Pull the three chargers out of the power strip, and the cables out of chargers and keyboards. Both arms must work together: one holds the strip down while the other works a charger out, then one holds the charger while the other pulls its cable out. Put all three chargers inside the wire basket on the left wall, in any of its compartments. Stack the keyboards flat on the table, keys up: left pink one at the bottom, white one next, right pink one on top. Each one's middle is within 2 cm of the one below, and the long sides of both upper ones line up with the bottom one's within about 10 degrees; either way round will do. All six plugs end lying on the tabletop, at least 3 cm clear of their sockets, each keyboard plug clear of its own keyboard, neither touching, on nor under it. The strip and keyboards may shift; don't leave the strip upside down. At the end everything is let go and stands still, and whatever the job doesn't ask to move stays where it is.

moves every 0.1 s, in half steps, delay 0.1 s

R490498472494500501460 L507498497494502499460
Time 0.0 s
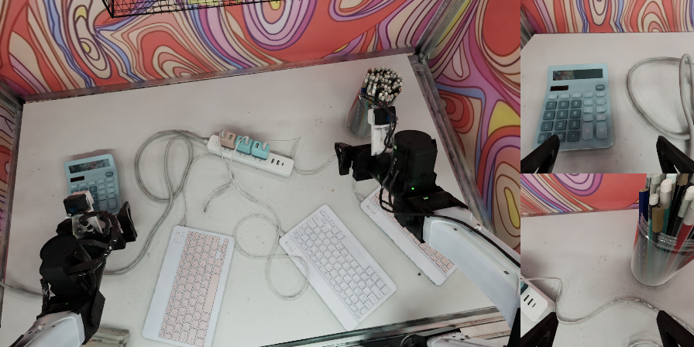C569 R549670329473559576596514523093 L411681295487547587599501514092

R480496445490502503460 L513494494490504501460
R464492396481504505460 L521488491484506502464
R454482366477506507460 L529474496482508501484
R446484351471510508460 L537472493475510503492
R443496346463514507476 L540482486467510501500
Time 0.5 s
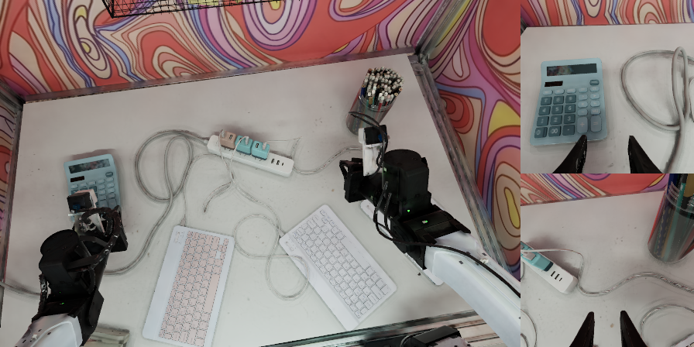C569 R541668314469563571595518525016 L414680294490554584599501511038

R432518353457518504494 L544490474457510502500
R425532358453520501500 L547496468451512503500
R414534379455524502500 L549500467449512503500
R405520402461528503500 L547504464449512503500
R392514420465530503500 L550512463447510505500
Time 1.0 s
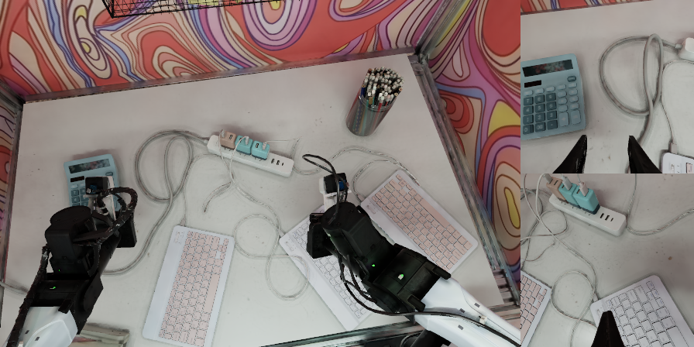C569 R520670284466578553594527521000 L424675293497570571600503501038

R387516425465528503500 L549520465445510504500
R385514425467528505500 L549530469445510504500
R383514425469526506500 L547532470445510504500
R380514422469526506500 L546530472447510505500
R378514420467524505500 L548528476449510503500
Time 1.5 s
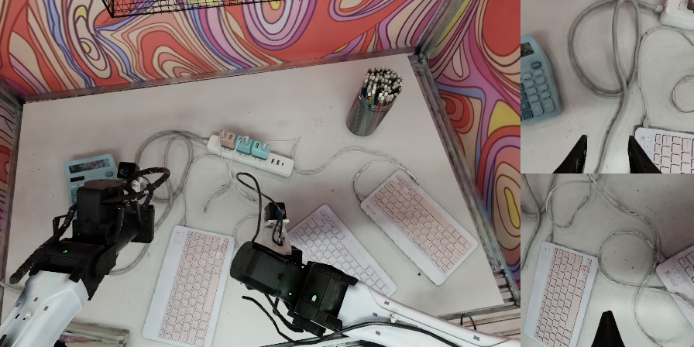C569 R492674267468587537594532508000 L435676292502587549599504490038

R376516420465522505500 L546526476453508503500
R375518416465518505500 L542524476455508502500
R372524419463516503500 L538522475457508502500
R369530425463514503500 L536518475462508501500
R383532441465512501500 L532516474465506501500
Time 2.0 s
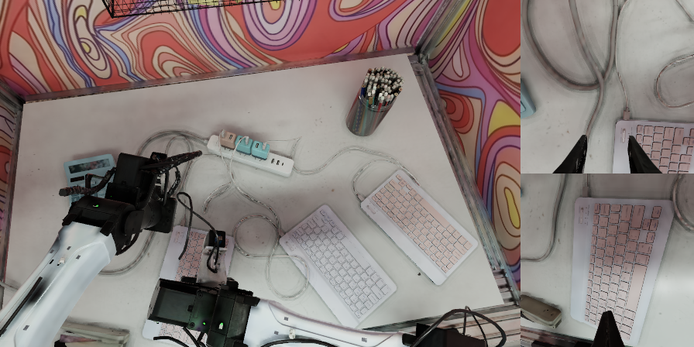C569 R462678252465591522592538493000 L444680293502596527598502483038

R398534451468512499500 L530514474467506501500
R427528461472510496500 L523510477472504500500
R446524468478506495500 L519508478474504500500
R479516475485504492500 L511506477480502501500
R499512482491502491500 L507504479486500500500
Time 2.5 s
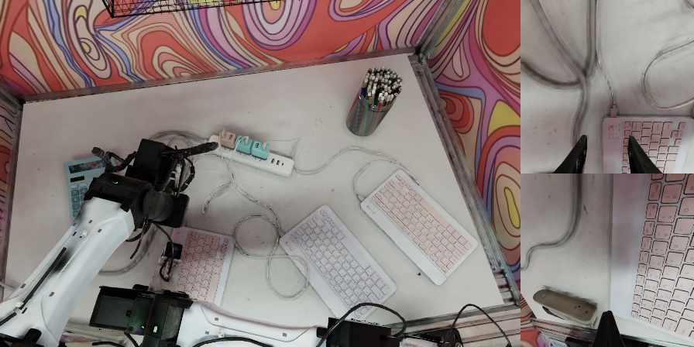C569 R441683245461592509590540482000 L449682293503599513598500479038

R510510485495502491500 L505504478488500500500
R510508489497500492500 L505502482490500501500
R508508489497500493500 L504502484492500501500
R507508491497500493500 L504502486492500499500
R505508493 L503502490494500499500
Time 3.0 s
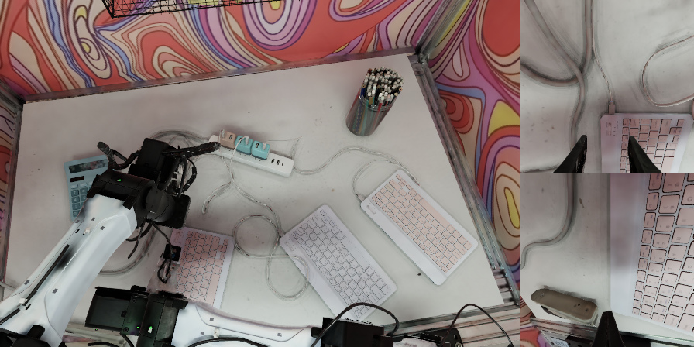C569 R441684244463593507591538480000 L449682291502599511598500479038

R503506494 L503502494
R502504498
hold
hold
hold
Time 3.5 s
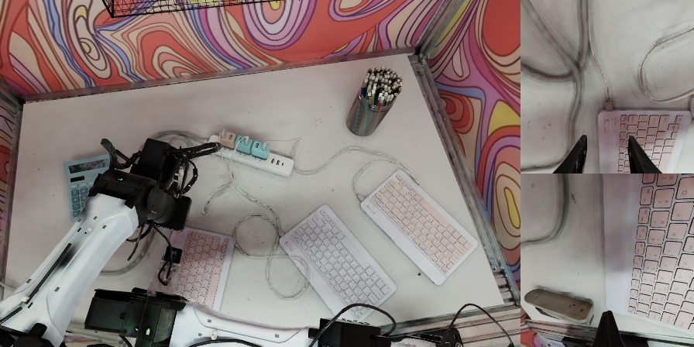C569 R442685243465594506591535480000 L450683290503600508598499479038

hold
R496522501 L500524500
R492546503500496500500 L500550500
R492564503 L501572496
R495578503 L501584494
R500574502 L502574500
R497560504 L501560506
R508552503502496498500 L501550508
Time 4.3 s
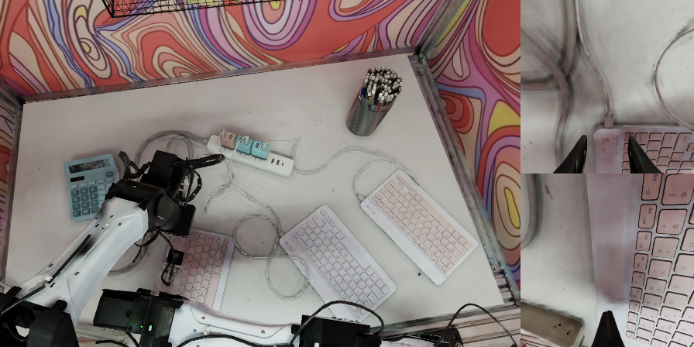C569 R441695243466594505592534480000 L450695289502600506598499479038

R520552501501496492500 L501548504
R533560499500496486500 L500536502
R543572496499496480500 L500524500
R555588494498496473500 L499516494500502500462
R568604493497496467500 L497516493498502500462
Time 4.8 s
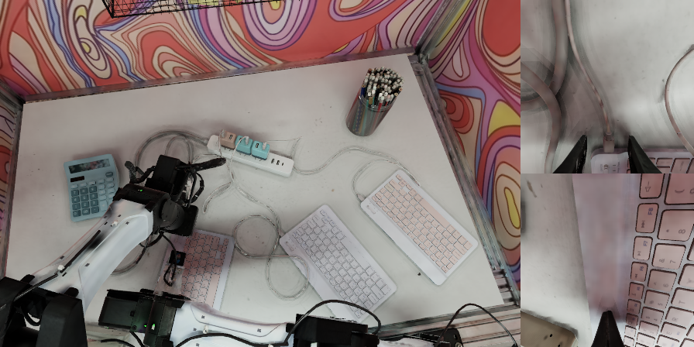C569 R441698243466594505592534480000 L450700291503600508598499479027

R578616491495496461500 L497516492498502502485
R586630490494496457500 L495516491498500502492
R586628490494496457500 L495516491498500502492
R586628490494496459500 L495516491498500502492
R584628490494496459500 L495516491
R586628490494496459500 L493516491
R586628490494496459500 L493516491
R586628490494498459500 L495516491
R586628490494498459500 L493516491
R586628490494496459500 L493516491
R586628490494496459500 L495502493
R586628490494498459500 L495488495
R586628490494498459500 L497484506504500501492
R586628490494498459500 L501478518510500499492
R586628490494498459500 L505476535519500497492
R586628490494498459500 L507474548525500495492
R586628490494498459500 L511474562533500493492
R584628490494498459500 L514472575540500491492
R586628490494498459500 L518470589548500491492
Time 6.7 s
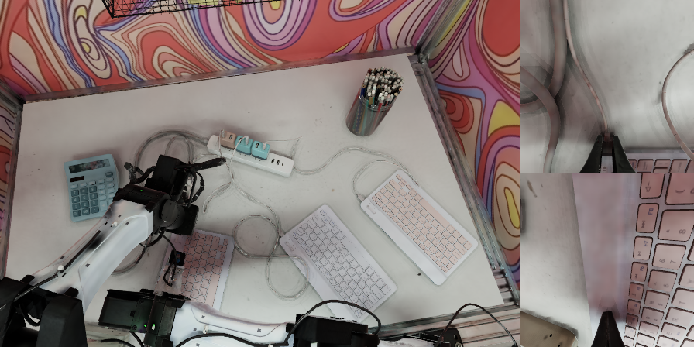C569 R441698243466594505592534481000 L451700291504599510598498479009

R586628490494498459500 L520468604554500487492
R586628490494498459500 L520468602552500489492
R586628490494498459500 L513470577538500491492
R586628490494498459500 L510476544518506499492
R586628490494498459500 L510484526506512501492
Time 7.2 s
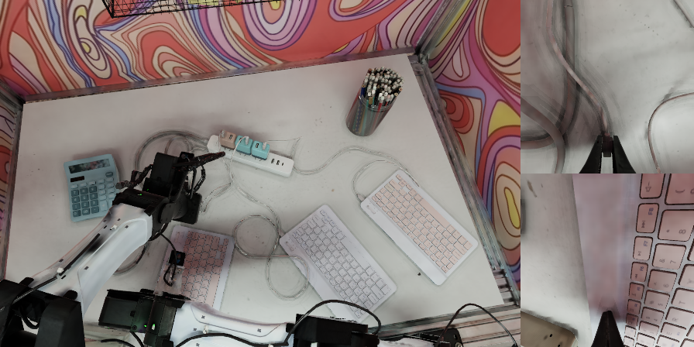C569 R441698243466594505592534481000 L453698302509595529598498478009

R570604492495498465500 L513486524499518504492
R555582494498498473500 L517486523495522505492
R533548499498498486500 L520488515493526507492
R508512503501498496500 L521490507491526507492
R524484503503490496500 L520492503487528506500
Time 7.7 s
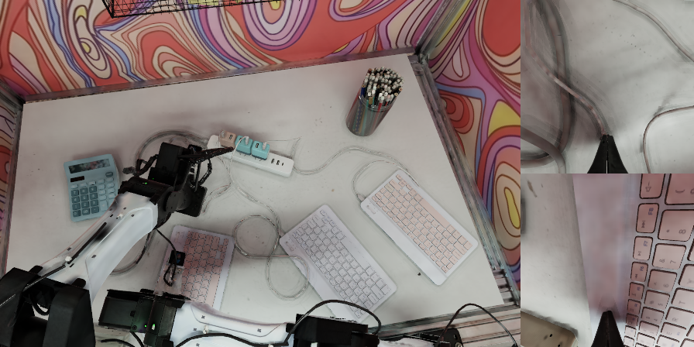C569 R441698243466594505592534481000 L456697306509596526595500470000

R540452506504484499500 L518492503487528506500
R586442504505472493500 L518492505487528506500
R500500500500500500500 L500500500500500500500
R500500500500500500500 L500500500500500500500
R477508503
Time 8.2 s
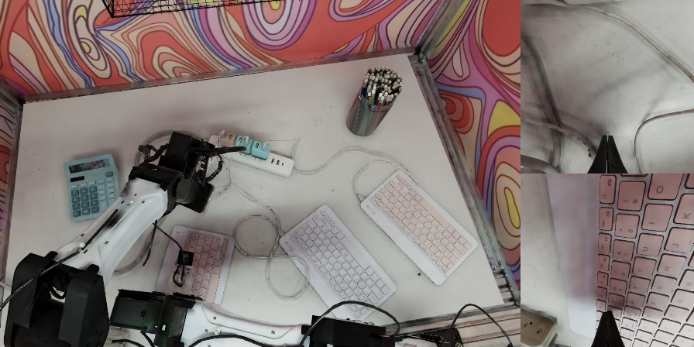C569 R446696242469595503594531487000 L459699307509598519591500459000

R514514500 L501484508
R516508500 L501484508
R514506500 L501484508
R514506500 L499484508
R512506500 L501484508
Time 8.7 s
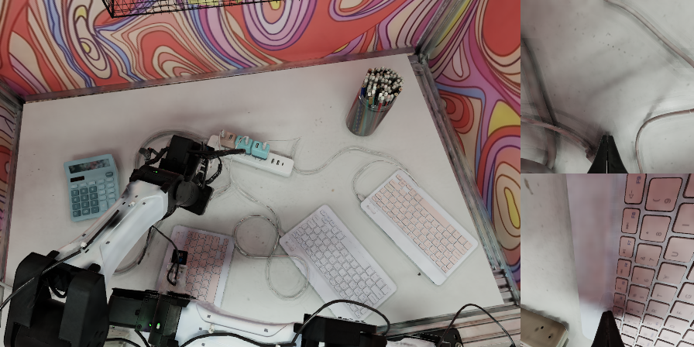C569 R445697242468595504594532486000 L458699306508598519592500460000

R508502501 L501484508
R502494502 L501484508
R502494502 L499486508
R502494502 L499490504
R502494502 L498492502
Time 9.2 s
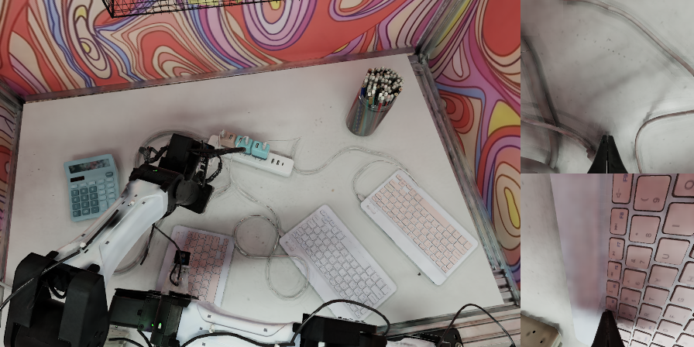C569 R446698242470595503594530486000 L459699307509598519592500460000

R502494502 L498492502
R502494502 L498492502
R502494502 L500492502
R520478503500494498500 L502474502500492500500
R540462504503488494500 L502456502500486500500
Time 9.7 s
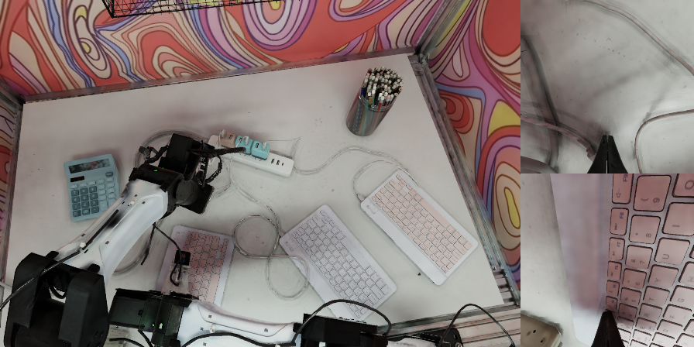C569 R446698242469595503594531486000 L459699307509598519592500460000

R578446503503478490500 L506430503500474498500
R602436504503470490500 L510416497498464498500
R628438508504464488500 L535418479494454499500
R640446508502458488500 L554428461490448501500
R647462505502454486500 L573440440486442500500
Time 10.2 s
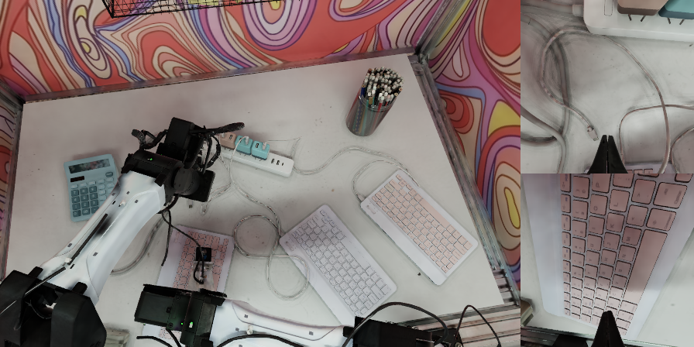C569 R465690243476597502597524499000 L463684308508597522597498475000

R649472501502452484500 L581448431484438502500
R649480501502450484500 L583460429484432502537
R649486501502450484500 L584474431484426502537
R651496501501450482500 L584512431481422503523
R651502501501450482500 L583550431477422507500
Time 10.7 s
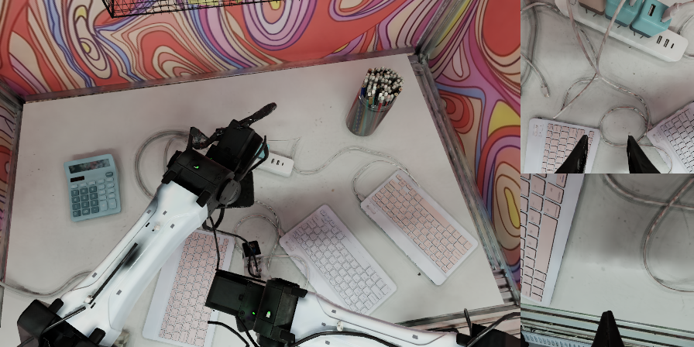C569 R497685244486599499596514524000 L485668298507597522599491507036

R651510501501450482500 L574584436476426511500
R651514501501450482500 L567594443478430511500
R637512503503452482500 L553584455482436510500
R623510503502456484500 L545574464488444510500
R596508504502462486500 L534562473491454509500
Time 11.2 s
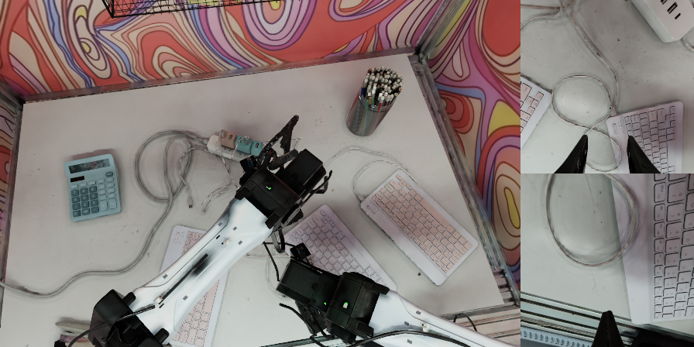C569 R528687245496600497588505547000 L503676287502599513590493544037

R580508503502466486500 L524558475490462511500
R548504503501474490500 L506550483492474511500
R526502502499482492500 L493544489492484513500
R510500501499490494500 L487540490492490513500
R506500501499494496500 L487540492492494513500
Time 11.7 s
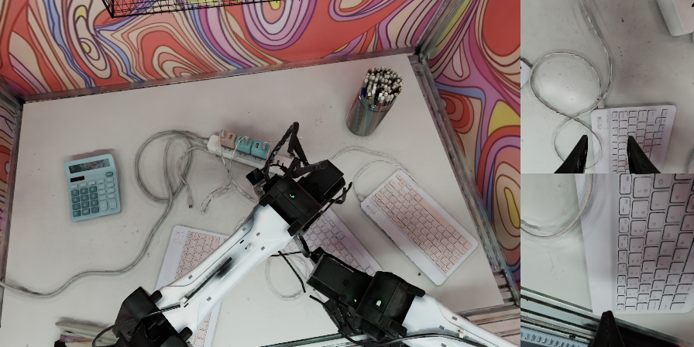C569 R539688245501600499581500559000 L509679285501599512581492558037

R506500501 L487540492492496513500
R504500501 L487542492492498513500
R504500501 L487536492494498511500
L491522495497498508500
L492506497
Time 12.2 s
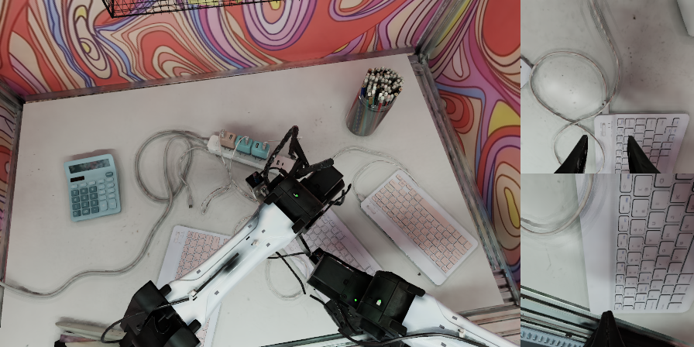C569 R540688245502600498579500561000 L508684284497600509580497560037

L495504495
R498496502 L497504495
R496496501 L499504496
R496496501
R495496503
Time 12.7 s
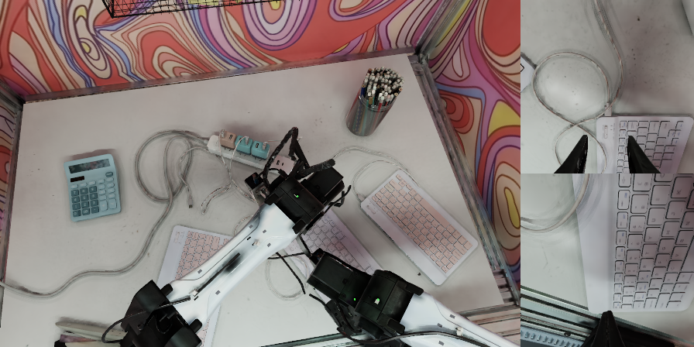C569 R541688245503600497579499561000 L508684284495599509579498561037

R496496501
hold
hold
hold
R491520505 L500522498498502500500
R484540512501500504500 L503544496498504500500
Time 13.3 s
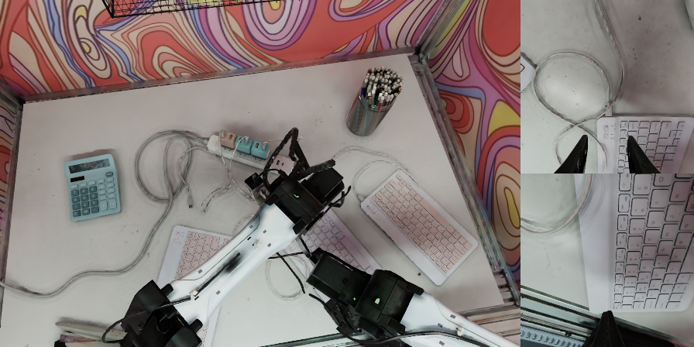C569 R540688245503600498579499561000 L507685284495599509579499561037

R482554512 L506558499498506500500
R487560508 L514554504501506496500
R493556503499500504500 L517548508503506494500
R498554502 L515548508503504494500
R509550493496500499500 L515546508503504494500
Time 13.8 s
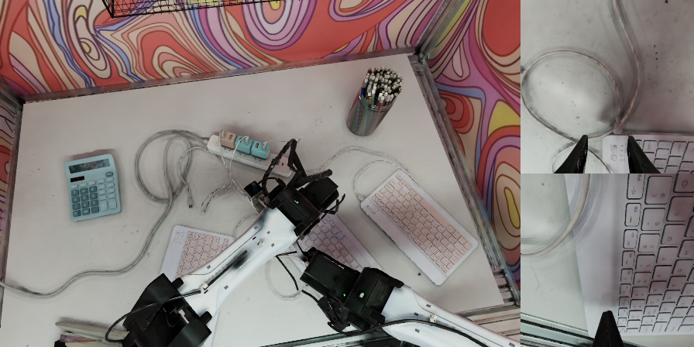C569 R539696246503600498580499561000 L506694282492600506580502560037

R516548484495500495500 L515544510503504494500
R514536486495500495500 L515530508501504494500
R516534484495500495500 L513518508501504494500
R516534486495500495500 L513514506501504494464
R516534486495500495500 L513514508501504494464
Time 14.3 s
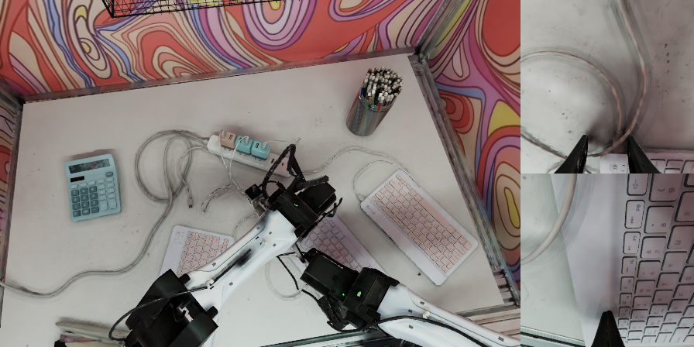C569 R539698246503600497580499560000 L507699283493599508580501560026

R516534486495500495500 L504514499498504498485
R516534486495500495500 L505514493494502497489
R516534484495500495500 L505514493494500497489
R516534484495500495500 L505514493494500497489
R516534484495498495500 L505514493494500497490
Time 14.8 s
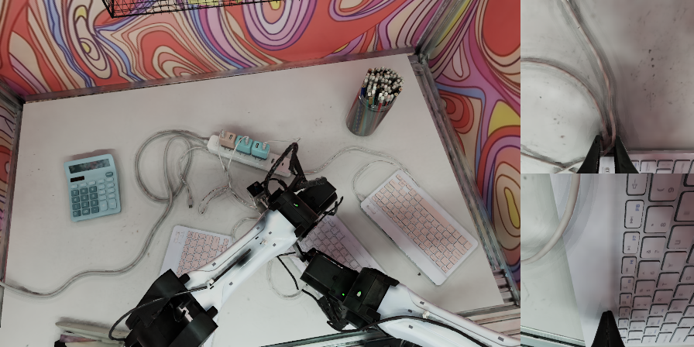C569 R539698246503600497580499560000 L507699284494599510581499558012

R516534486495500495500 L505514493
R516534486495500495500 L505514493
R516534486495500495500 L505514493
R516534484495500495500 L505512493
R516534484495500495500 L505514493
R516534486495500495500 L505514493
R516534486495500495500 L505514493
R516534486495500495500 L503502496
R516534484495500495500 L500490500496498499490
R516534484495500495500 L490488513502496502490
R516534484495498495500 L482486526505494505490
R516534486495500495500 L477484535511494508490
R516534486495500495500 L471482544515492508490
R516534486495500495500 L464480553519492511490
R516534484495500495500 L457478565524490514491
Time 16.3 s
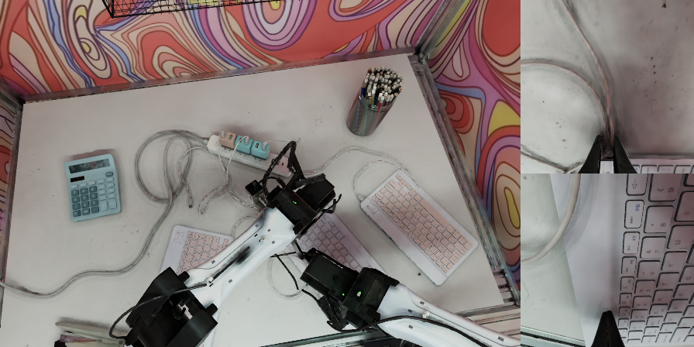C569 R539698246503600497580499560000 L506699285492599510581500559010

R516534484495500495500 L461478563522490513491
R516534486495500495500 L468478552521492511491
R516534486495500495500 L486480553516506504491
R516534486495500495500 L496482556512518500491
R505512495498500500500 L505482563509530493491
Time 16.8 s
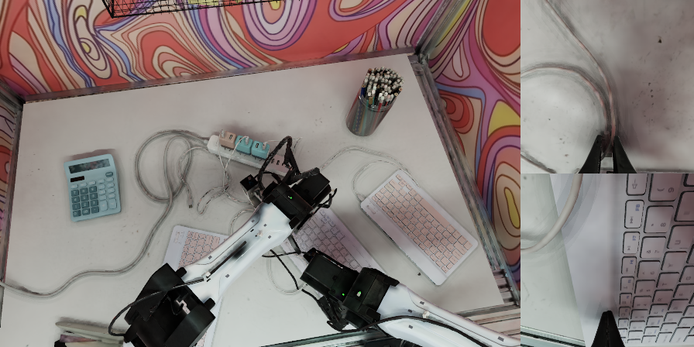C569 R539698246503600497580499560000 L503699289489599513580501560010

R493490503501500506500 L511484568508538489491
R510462526499500510540 L516484569506542487491
R527432550496500514540 L523486568506546485492
R544412575492498517540 L525486564506544485492
R554410574485492518519 L526488558506542485492
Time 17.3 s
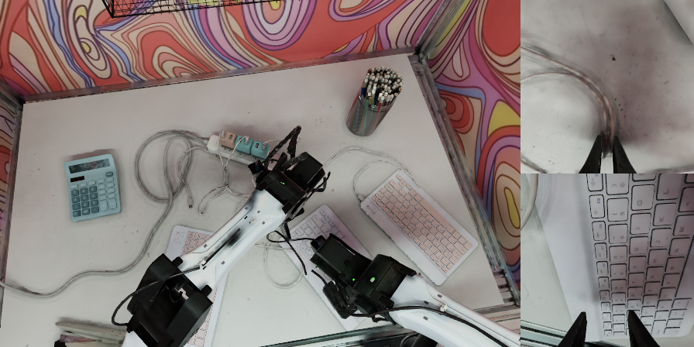C569 R542692254499600499583501556043 L505699296498599511591497541010

R554464564482484516511 L519488549510530487492
R543512555480480513500 L514488540511518492492
R527544536480478511500 L511488536511510493523
R509542534486480514500 L509488536513506494523
R494518529498484516500 L509464536514500490517
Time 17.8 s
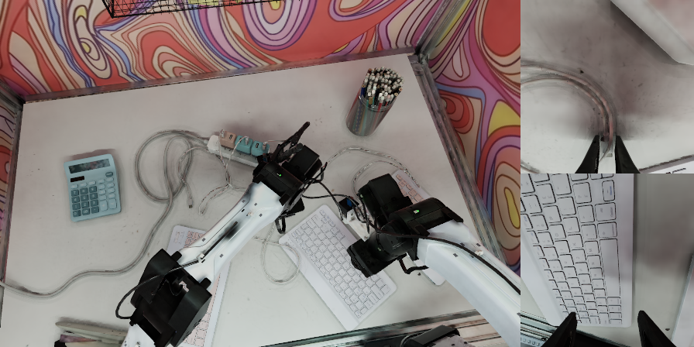C569 R553688269494599489584511553057 L507699299504599509596493528022

R485504522504488515500 L498440530511496492500
R482500510504492513500 L503414508510488485500
R485500504501496510500 L509388491513482478500
R486500502501496510500 L522384445514478474500
R488500502501498508500 L537380412519476466500
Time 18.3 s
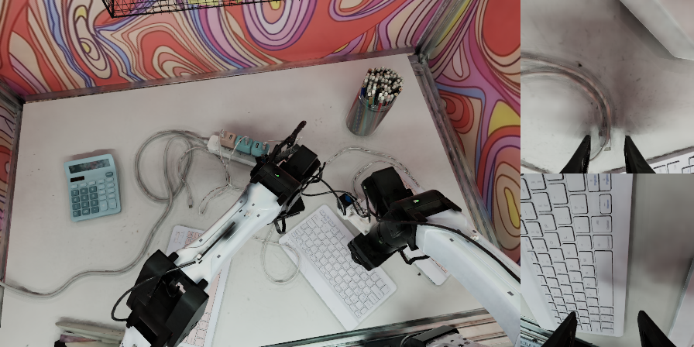C569 R553690271491599489580514558057 L507698296507599507594491532031

R490500501501498506500 L558392393523474463500
R492502501 L573406387524474459500
R496502499 L579432400522470459500
L577452410522466457500
L576468432520466460500
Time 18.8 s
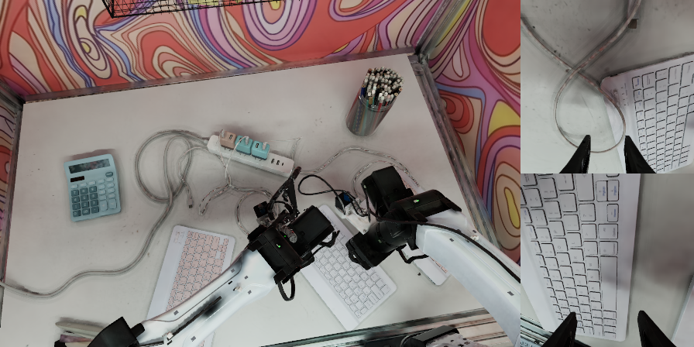C569 R552689272488599489579516559057 L513690266518598510588479542031

R501502496 L574476450519468462500
R503502496 L568470479521470465500
R503502496 L557464496521474469500
R503502496 L544448516520480473500
R503502496 L536438529521486477500
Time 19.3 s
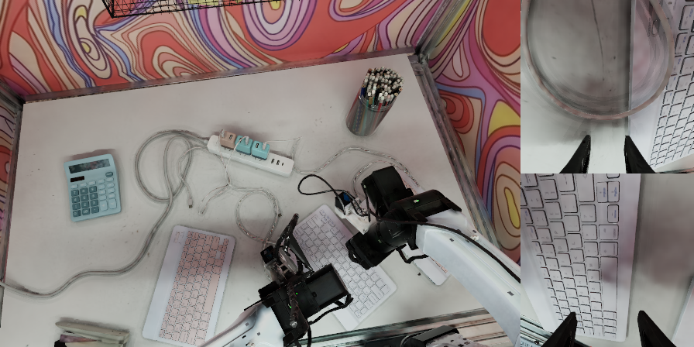C569 R552689272488599489579516559057 L520697250526596513581471551031

R503502496 L525436534519488480500
R503502496 L520438531518492484500
L516440527516494486500
L516440527516494486500
L515446522514496488500
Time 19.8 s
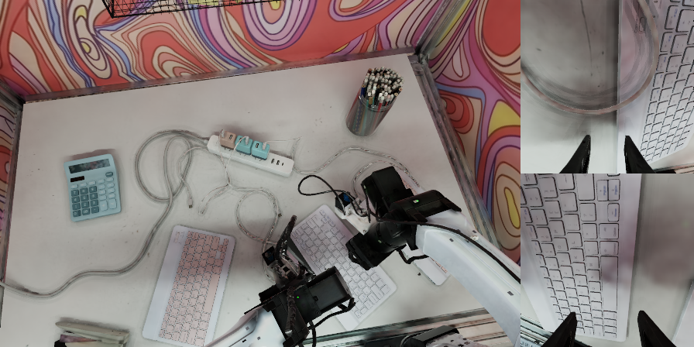C569 R552690272488599489579516559057 L523695251530594518576465554031

L512464516509498491500
L507486509505498497500
L503498505
L504500503
L504500501
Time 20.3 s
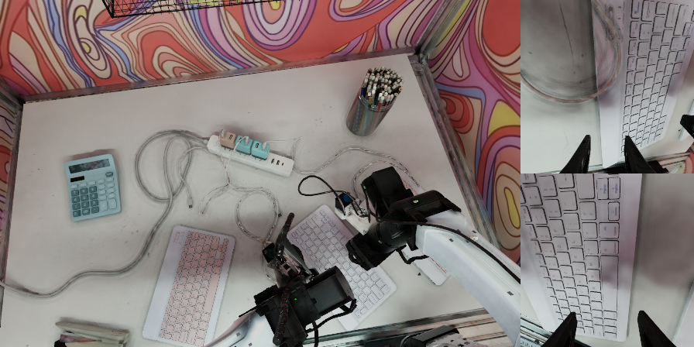C569 R552690272488599489579516559057 L524690253534591524574459554031

L504500501
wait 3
L500504500
L500504500
L500504500
L498506498
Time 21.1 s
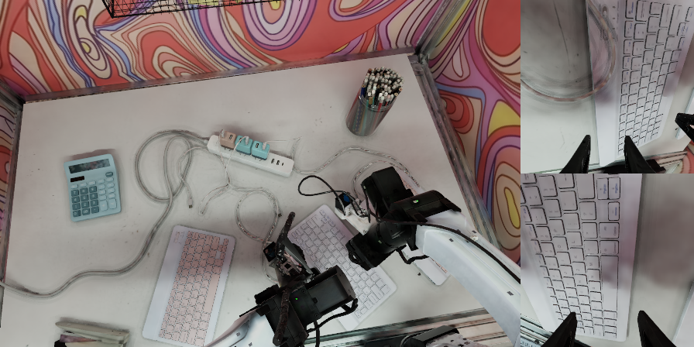C569 R552690272488599489579516559057 L525689254535591524573458554031

L498506498
L498506498
L498506498
L498506498
L498506498
R495514505500498500500 L502522498
R492528511500496502500 L507538497500496502500
R492542513 L508548497
R492550513 L507550497
R492548513 L502548498
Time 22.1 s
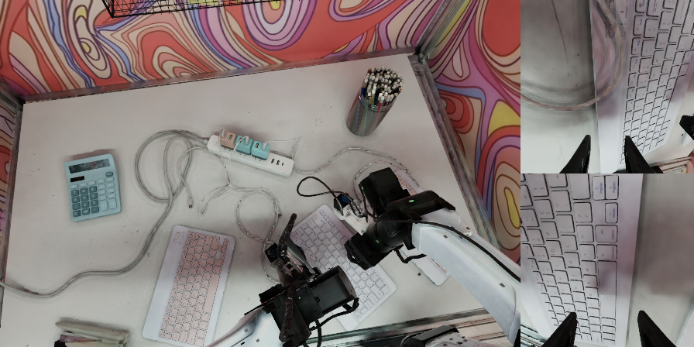C569 R552692272488599488579516559057 L526693254534591523573459555031

R492542513 L498546498
R492530513 L496534497
R492518511 L496520497
R492510511 L490518497
R493506507 L489520494
